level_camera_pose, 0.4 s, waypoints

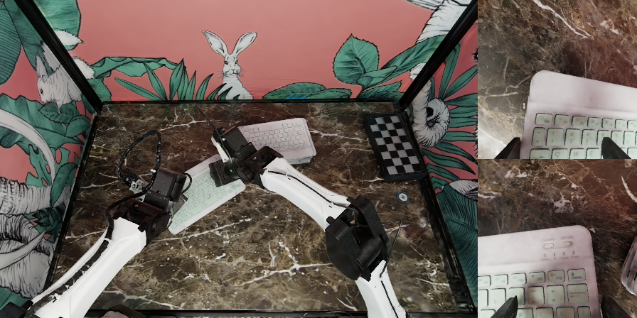R -62 769 377, -44 84 33, 83 24 50, 67. L -215 744 268, -20 86 47, 68 -23 70, 66. Camera 865, -1 88 48, 100 2 0
R485692344456584533583524550067 L446686317480586547568477570066

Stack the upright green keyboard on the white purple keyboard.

R489681341444578529577535554066 L462679326493582557568462563066
